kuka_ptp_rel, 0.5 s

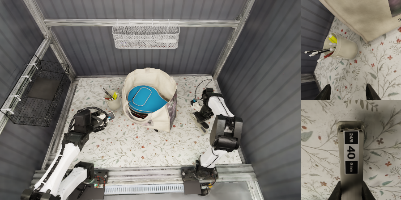R joints -11 97 69 -62 0 -35, 294 -356 79, -1 0 -100, 43 -90 0, 25. L joints -11 48 35 -22 6 59, 285 230 178, 77 -27 -58, -63 -40 -66, 46. Camera -161 -16 970, 57 -3 -82, -3 -100 1

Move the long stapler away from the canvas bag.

R: PTP_REL {A1 -1.86, A2 11.22, A3 6.05, A4 2.43, A5 0.96, A6 -6.25}
R: GRIP(0.0)
L: PTP_REL {A1 -8.87, A2 2.80, A3 12.82, A4 -14.26, A5 -3.09, A6 10.03}
L: GRIP(45.0)
